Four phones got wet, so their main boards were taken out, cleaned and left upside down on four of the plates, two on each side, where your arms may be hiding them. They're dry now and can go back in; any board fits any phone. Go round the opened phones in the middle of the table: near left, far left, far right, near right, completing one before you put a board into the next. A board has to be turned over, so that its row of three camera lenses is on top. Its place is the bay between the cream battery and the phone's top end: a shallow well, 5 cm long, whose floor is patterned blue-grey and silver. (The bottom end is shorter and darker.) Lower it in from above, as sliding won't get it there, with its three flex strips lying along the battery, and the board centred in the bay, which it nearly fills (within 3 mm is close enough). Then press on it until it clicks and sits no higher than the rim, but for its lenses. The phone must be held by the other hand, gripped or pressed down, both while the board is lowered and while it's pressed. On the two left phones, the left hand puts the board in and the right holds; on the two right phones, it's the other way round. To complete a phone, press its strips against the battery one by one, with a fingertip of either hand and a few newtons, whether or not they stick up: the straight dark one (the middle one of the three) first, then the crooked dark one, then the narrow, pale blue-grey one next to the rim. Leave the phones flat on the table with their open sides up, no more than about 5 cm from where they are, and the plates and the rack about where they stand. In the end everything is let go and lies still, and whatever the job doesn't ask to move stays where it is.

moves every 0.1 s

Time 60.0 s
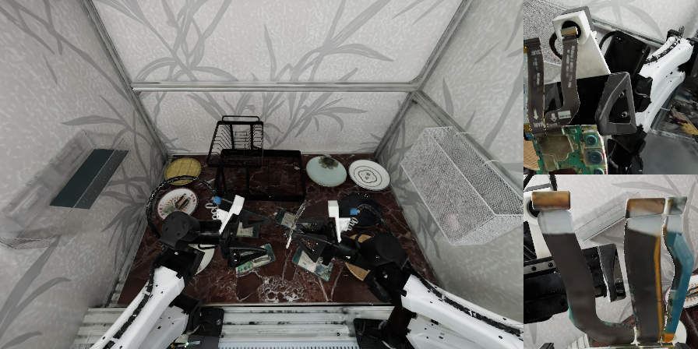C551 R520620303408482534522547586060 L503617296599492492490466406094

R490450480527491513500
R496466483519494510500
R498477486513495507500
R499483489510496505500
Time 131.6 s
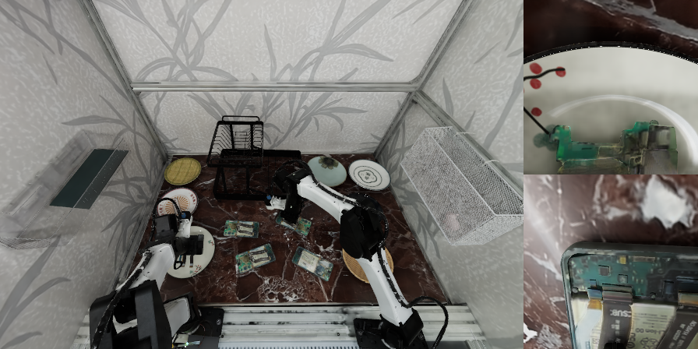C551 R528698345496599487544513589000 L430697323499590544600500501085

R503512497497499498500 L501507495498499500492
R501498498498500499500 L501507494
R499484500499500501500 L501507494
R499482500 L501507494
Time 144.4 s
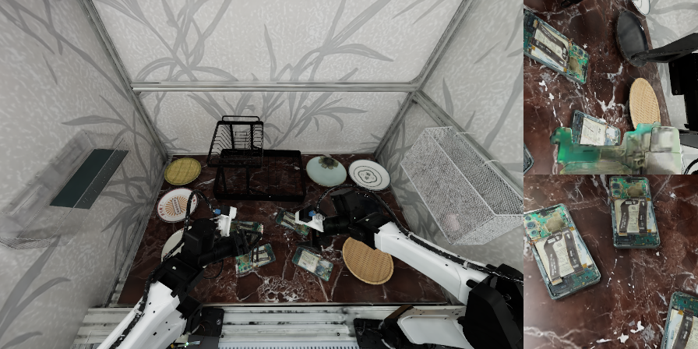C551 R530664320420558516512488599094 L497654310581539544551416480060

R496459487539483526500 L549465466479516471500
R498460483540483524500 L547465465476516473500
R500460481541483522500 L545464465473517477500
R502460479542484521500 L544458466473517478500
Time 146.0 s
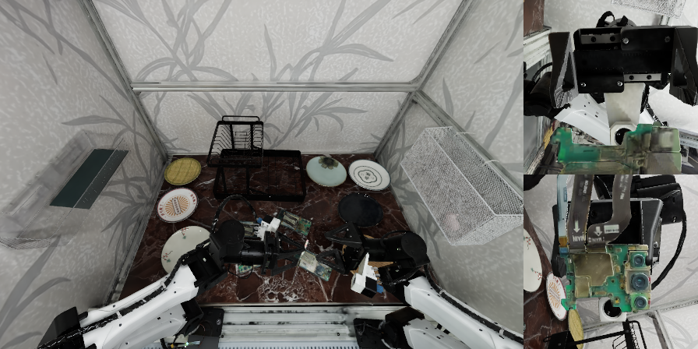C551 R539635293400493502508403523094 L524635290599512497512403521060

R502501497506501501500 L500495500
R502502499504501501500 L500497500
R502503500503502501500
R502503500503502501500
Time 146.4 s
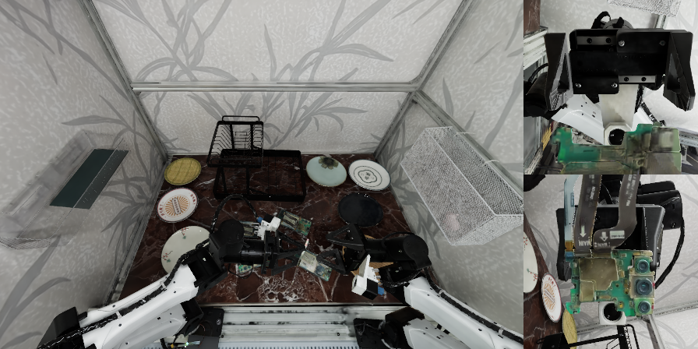C551 R540635292400492501508402520094 L525635290599511497511403521060

R502503501
R501502502
R500501502
hold
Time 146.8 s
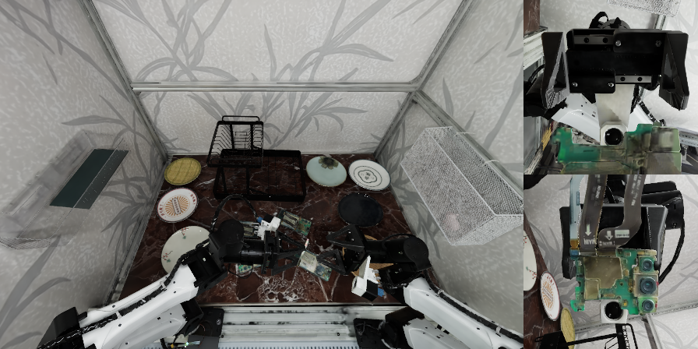C551 R540635292400491502509402518094 L525634290599511497511403521060

hold
hold
hold
hold
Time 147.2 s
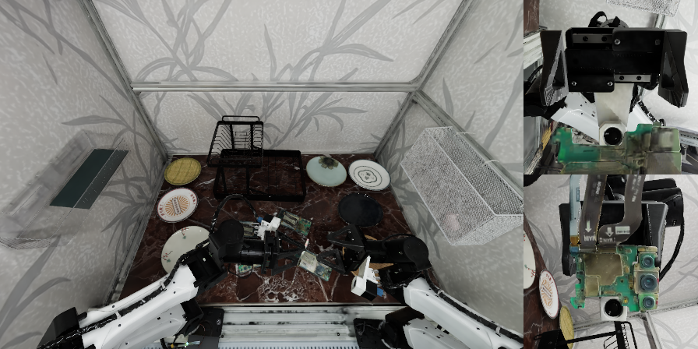C551 R540635293400491503509402518094 L525634290599511497511403520060

hold
hold
hold
R490500500500499501500
R482499501
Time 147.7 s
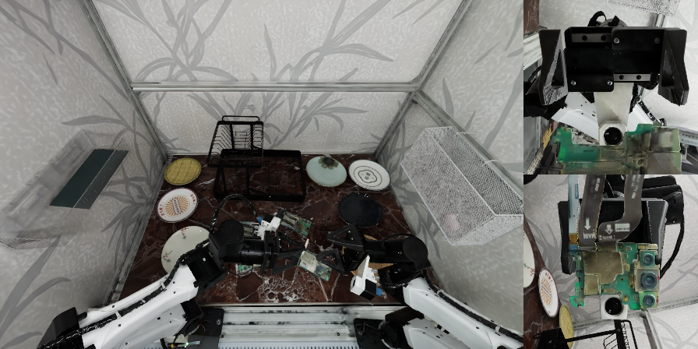C551 R539636293400491503509402519094 L525634290599511497511403520060

R479498502500499502500
R481495504
R483491506502501503500
R485488505504501503500
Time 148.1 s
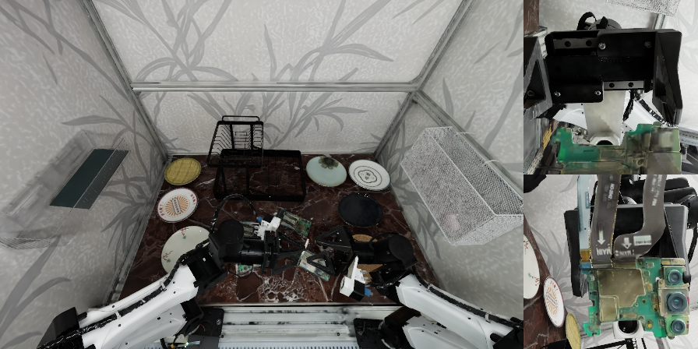C551 R533638292400491502509403522094 L525634290599511497511403520060

R487488504504501503500
R489487503505501503500
R490487503505500502500
R489487503505500502500
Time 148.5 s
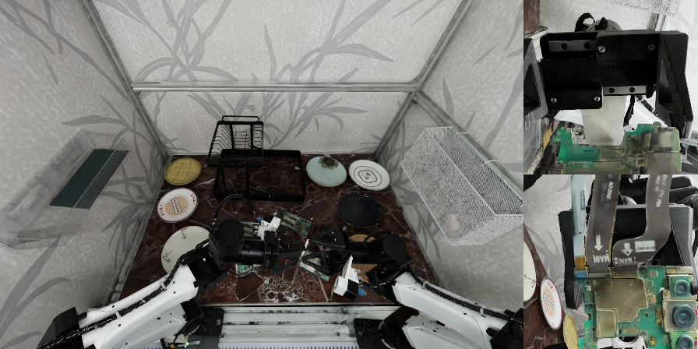C551 R530637293401490502510403521094 L525634290599511497511403520060

R489488503504500502500
R492491502
R495492502
R497491502
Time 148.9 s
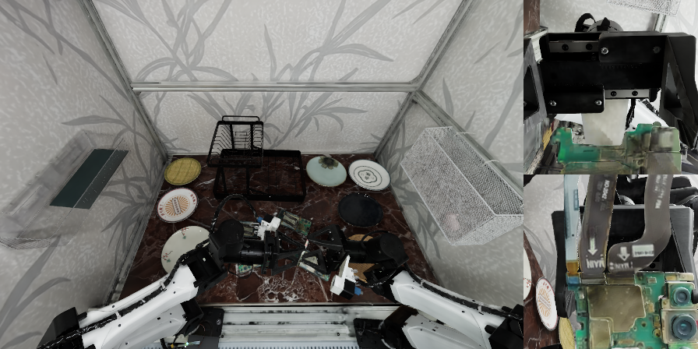C551 R528637293401489503511403520094 L525634290599511497511403520060

R497491501
R497491500502499501460
R497491500502499501460
R498493500502499501478
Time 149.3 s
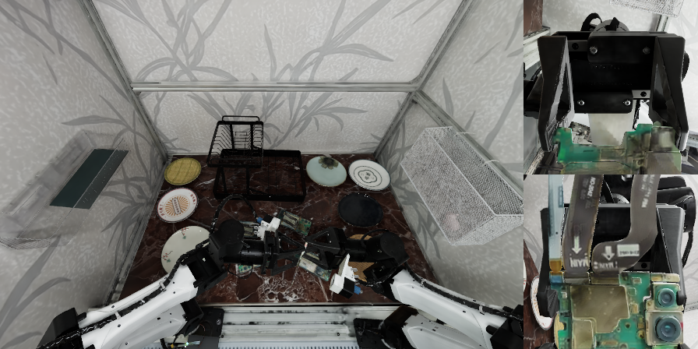C551 R528635294401489503512402518060 L524635290599512497512403521060

R498497498501499500494
R499497498501499500494
R499497498501499500494
R499498498500499500504
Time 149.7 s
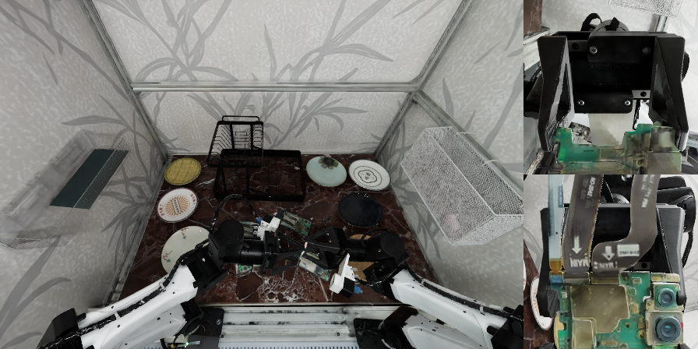C551 R528635294401489503512402518060 L524635290599512498512403521060

R499498498
R499498498
R499498498
R499498498
R499498498
R499498498
R499498498
R499498498
R499498498
R499498498
R499498498
R499498498
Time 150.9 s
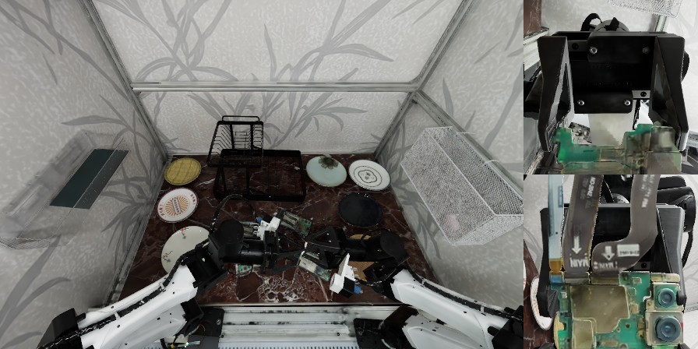C551 R528635294401489503511402518060 L524635290599512498512403521060

R499498498 L501500500500500499519
R499498498 L501500500500500499519
L500500500500500500512
R502501501 L500504501
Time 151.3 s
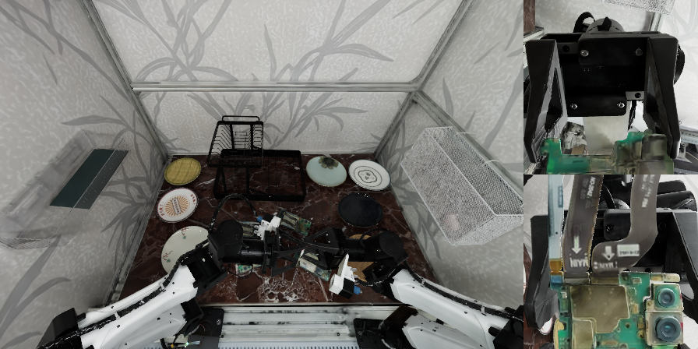C551 R527634293401489501511402518060 L525633290600510498510402519077

R502501501 L500505501
R502501501 L500505501
R506501499 L495504501
R509501497 L491503501
R517505493496501499500 L487507501503500502500
R523511491492502498500 L484511503507499502500
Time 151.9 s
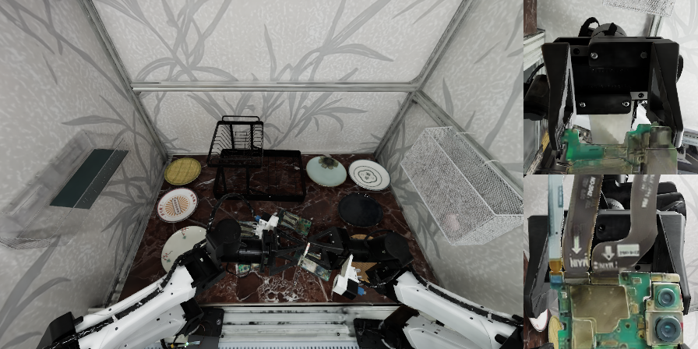C551 R530633293401488503513402517060 L523633291600510499510402518077

R527520491482505496500 L487522506513499505500
R527526492474507494500 L490535508518498508500
R526532496467510492500 L494542511522498510460
R524537499461512490500 L496546513525497511460
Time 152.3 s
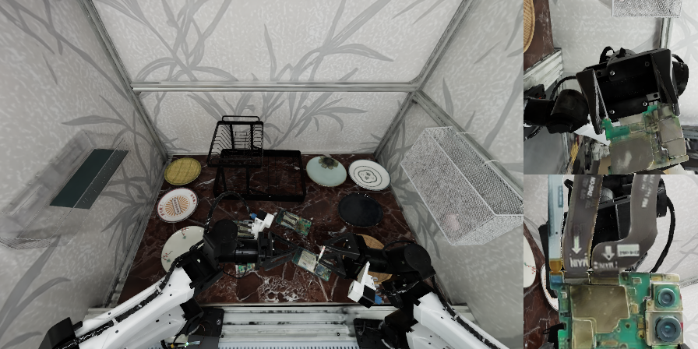C551 R539634290401491514513405530060 L520639293599514502514401500049

R521542503457513489500 L498546516527496512460
R520546506454515488500 L498544517529496512461
R519543509454517488500 L500541517531496512471
R519539509455518488500 L501539517532497513494
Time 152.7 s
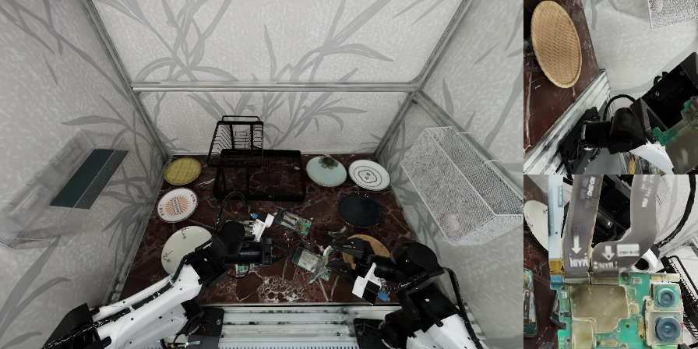C551 R545641292405509529511420559060 L521651298596525511527407476000

R518537508458519488500 L503539516533497514500
R518537507459520487500 L504538516533498514500
R519537506461520486500 L506539516534499515500
R519537505463521485500 L507538517534499516500
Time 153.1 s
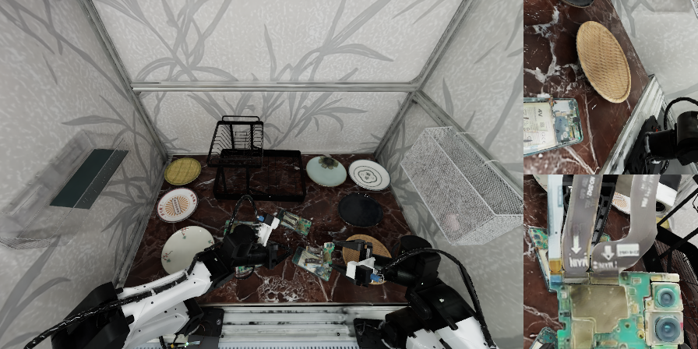C551 R550649295415533541517444581060 L523663302592535519540422451000

R521540503464521484500 L509536516534500516500
R521540501465520483500 L509534516534501516500
R523540498466520483500 L511534517534502517500
R524540496467519482500 L512532517535502518500
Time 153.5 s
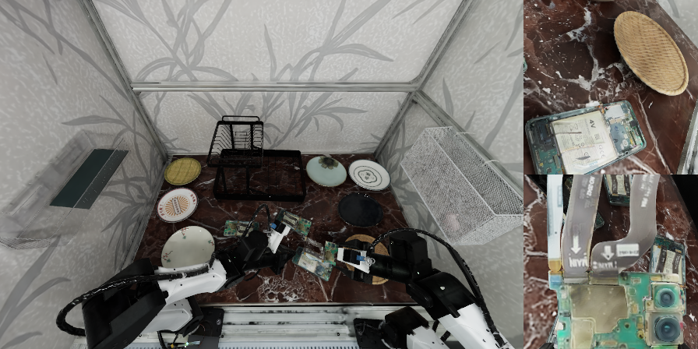C551 R556660298431560541527469591060 L527676304585545527549448430000

R526541491468518482500 L515529517535503518500
R528541488469518481500 L519524519535503517500
R527536486472516483500 L518518520532503515500
R524532485475513485500 L515516518529503514500
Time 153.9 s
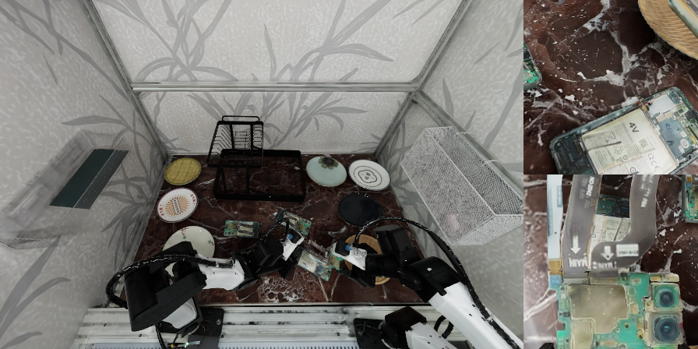C551 R563673296451583529540492591060 L533686307578552536551480417000

R518522487482509489500 L509510515523502510500
R513514490487507492500 L506507512517501508500
R507507493492504496500 L502503509511500504500
R503502496495502498500 L501500506507499502500
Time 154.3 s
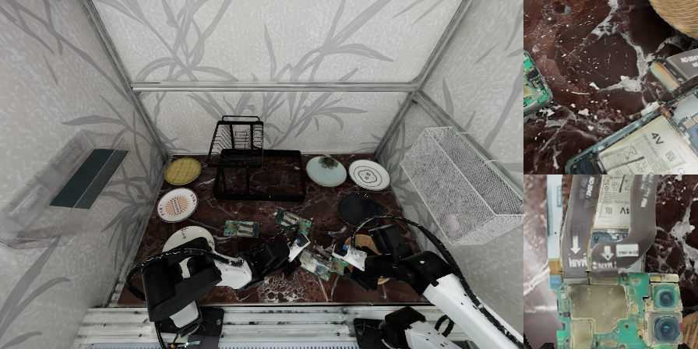C551 R567677293461589521546499589060 L536688310575551542550497414000

R501500498497501500500 L500500504504499501500
R500500498 L499501502
R499500498 L499502502
R498500497 L499502502
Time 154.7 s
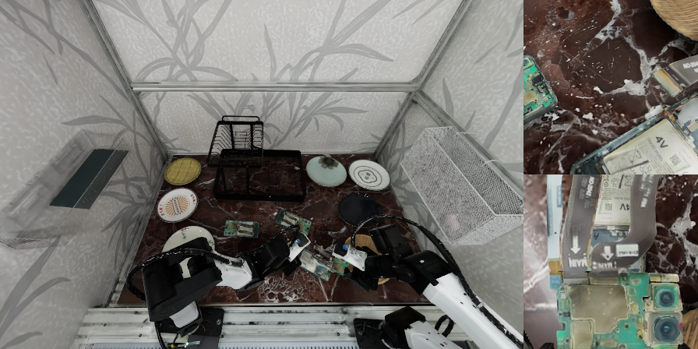C551 R568678293461590521546499589060 L536688311575551543550499414000

R498500498 L499502501
L499502500
hold
R498499499
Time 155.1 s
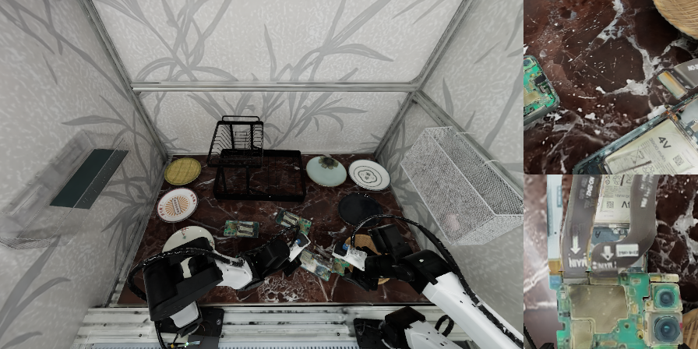C551 R568678293462590520546500589060 L536688311574551544551500414000

R498499499
hold
R494506502 L498510501
R490513505 L496518502
R486519507500501500500 L495524501
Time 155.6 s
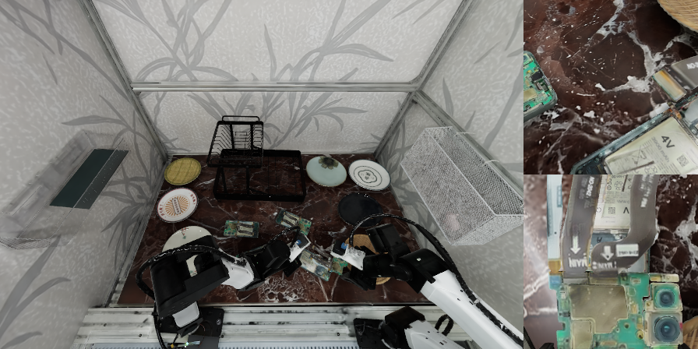C551 R566679294461590519546501589060 L536691311574551544551500414000

R485525507 L495523499
R487526508501503499500 L497518500
R490525511502504499500 L498514501
R493518511503504499500 L498509501
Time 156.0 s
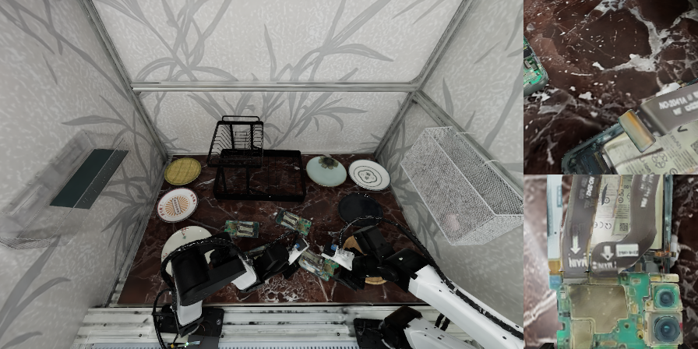C551 R561685294460590517546504589060 L536697311574551544551500414000

R496517510504504499500 L496507500
R497516508504503499500 L493507499
R498518505503502498500 L492507498
R500515504502502498500 L493507498
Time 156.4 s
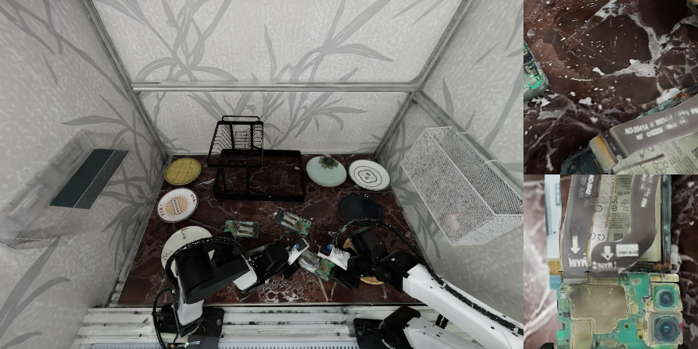C551 R559689296460590518548504588060 L536697311575549544551500414000

R500513504503501498500 L492509498498500503500
R501513504503501499500 L491510497497500504500
R501515503503501498500 L491511496497500505500
R502516502502501498500 L491513495497500506500
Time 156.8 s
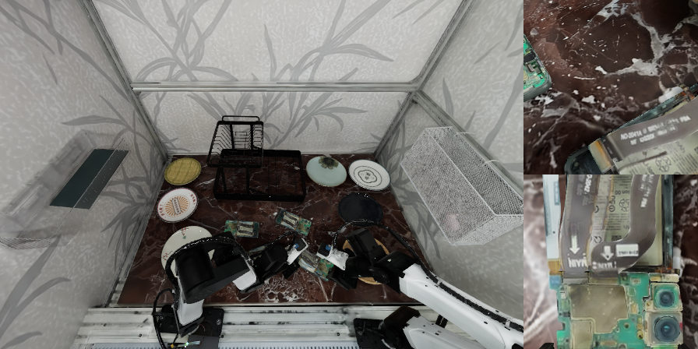C551 R559691296460590519549503587060 L536697312575548545551500414000

R502512502502501498500 L491513495497500506500
R502509502502500498500 L491513495497500505500
R503507502503500498500 L491512495497500505500
R503507502503500498500 L491513495497500506500
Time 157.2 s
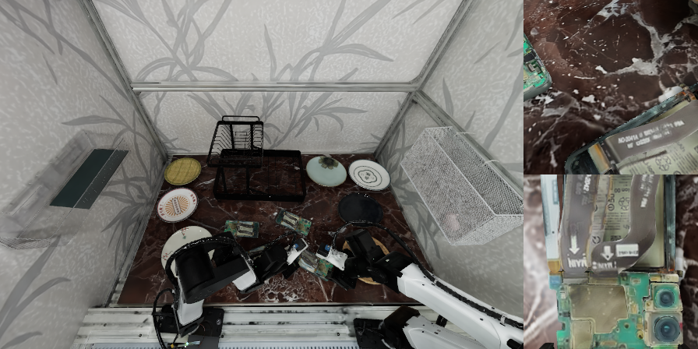C551 R559692296460590519549503587060 L536697311575548545551500414000

R503507502503500498500 L491513495497500506500
R503506501502500498500 L491513495497500506500
R502505501 L492512495496500506500
R502503500 L492512495496500505500
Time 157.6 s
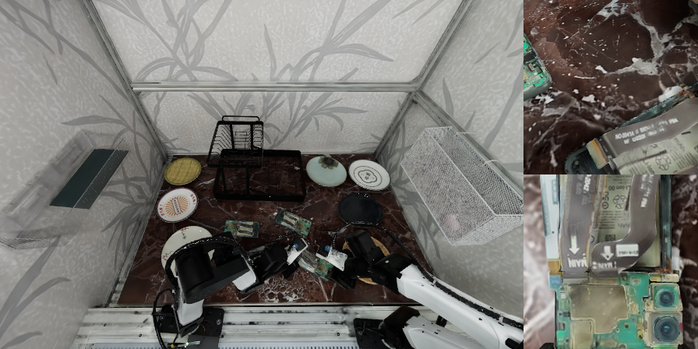C551 R559693297461590521549502587060 L536697311575548545551500414000

R501503499 L492512496497500505500
R501502499 L493511496497500505500
R501502498 L494510497497500504500
R500501498 L494510497497500504500
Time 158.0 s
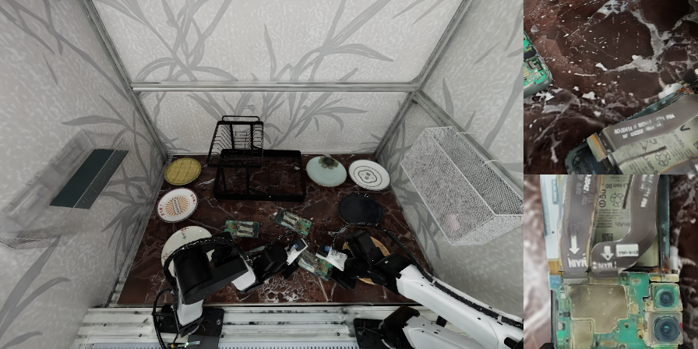C551 R559694297462590521549500587060 L535697311575549545551500414000

L495510497498500504500
L495509497498500503500
L495509498498500503500
L495509498498500503500
L495509498498500503500
L495509498498500503500
L495509498498500503500
L495509498498500503500
L496509498498500503500
L496509498498500503500
L495509498498500503500
L495509498498500503500
L496509498498500503500
R500503500 L496509498498500503500
R500505499 L495509498498500503500
R500506499501501500500 L496509498498500503500
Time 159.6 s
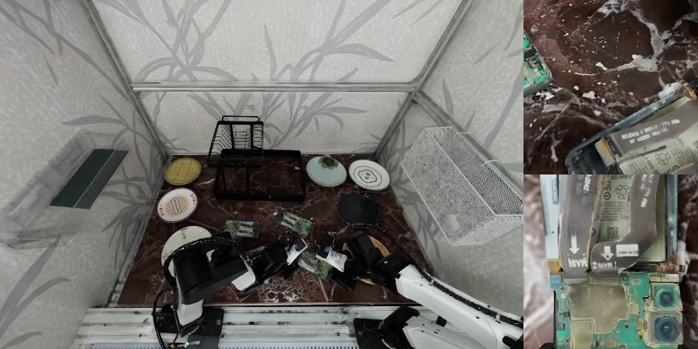C551 R560695296462591520549502587060 L535697311575549545551500414000

R499506501 L496509498498500503500
R499506503 L495509498498500503500
R499503505502502501500 L495509498498500503500
R499502504 L496509498498500503500
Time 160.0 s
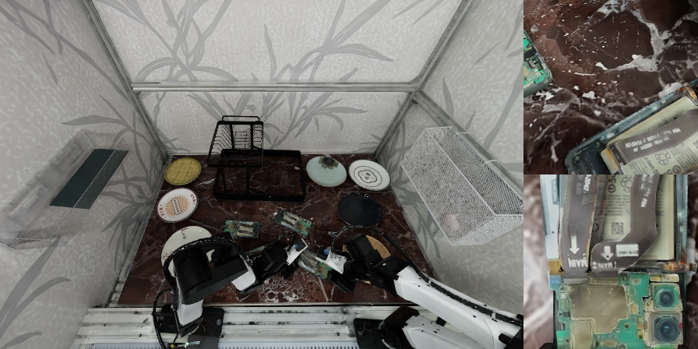C551 R560697296462590520548501587060 L535697311575549545551500414000

R500501503 L496509498498500503500
R500501503 L495509498498500503500
R500500502 L496509498498500503500
R500500502 L496509498498500503500
